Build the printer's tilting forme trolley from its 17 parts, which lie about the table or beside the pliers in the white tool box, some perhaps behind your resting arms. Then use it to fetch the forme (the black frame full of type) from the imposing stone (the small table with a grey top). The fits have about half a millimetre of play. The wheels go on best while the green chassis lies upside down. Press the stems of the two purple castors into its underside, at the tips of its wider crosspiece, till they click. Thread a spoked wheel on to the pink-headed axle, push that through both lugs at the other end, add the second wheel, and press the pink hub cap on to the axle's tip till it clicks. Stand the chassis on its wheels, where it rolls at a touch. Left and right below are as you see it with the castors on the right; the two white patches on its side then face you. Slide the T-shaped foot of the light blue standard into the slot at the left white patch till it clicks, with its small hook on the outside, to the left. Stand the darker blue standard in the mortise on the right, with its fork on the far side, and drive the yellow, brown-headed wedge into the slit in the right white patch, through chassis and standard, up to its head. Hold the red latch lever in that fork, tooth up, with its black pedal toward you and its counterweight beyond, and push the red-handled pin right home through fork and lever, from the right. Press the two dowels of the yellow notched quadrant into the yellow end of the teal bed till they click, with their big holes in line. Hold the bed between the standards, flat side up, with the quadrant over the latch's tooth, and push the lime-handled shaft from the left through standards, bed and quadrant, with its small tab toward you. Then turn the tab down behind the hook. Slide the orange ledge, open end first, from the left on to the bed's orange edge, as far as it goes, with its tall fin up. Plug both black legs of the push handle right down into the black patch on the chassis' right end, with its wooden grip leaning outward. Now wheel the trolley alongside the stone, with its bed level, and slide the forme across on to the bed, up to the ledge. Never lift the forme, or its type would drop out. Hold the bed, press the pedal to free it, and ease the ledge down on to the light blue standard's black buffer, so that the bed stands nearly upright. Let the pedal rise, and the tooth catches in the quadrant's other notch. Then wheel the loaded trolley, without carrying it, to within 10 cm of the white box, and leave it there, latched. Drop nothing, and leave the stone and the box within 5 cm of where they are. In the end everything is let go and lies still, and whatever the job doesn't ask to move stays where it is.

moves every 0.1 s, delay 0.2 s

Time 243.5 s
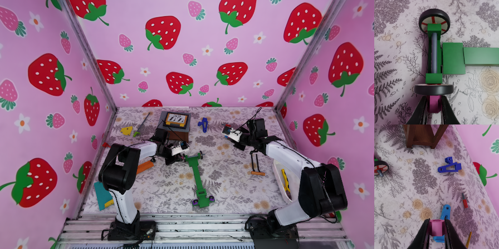C551 R551687380449564557533454582021 L488717364563576516520503402018

R471493492515476497490
R471494491515476497490
R471496492516477497490
R471499492516477497490
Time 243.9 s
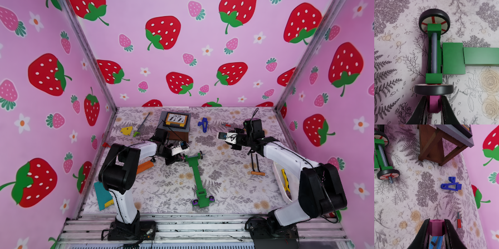C551 R544685379440559553515442580021 L488717364563576516520503402018

R472514494515478498490
R473529496515479498490
R480530498510485498490
R486534499506490499490
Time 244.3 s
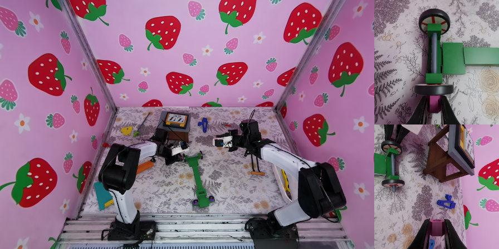C551 R536685376430553549496429571021 L488717364563576516520503402018

R491532502505494501490
R493540503504495502490
R494534501502496501490
R494531500502497501490
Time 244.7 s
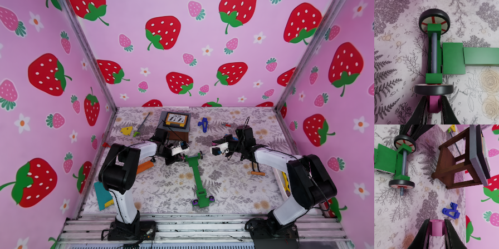C551 R532696375427551545488425565021 L488717364563576516520503402018

R494524500503498502490
R494527498
R495529496
R495522498
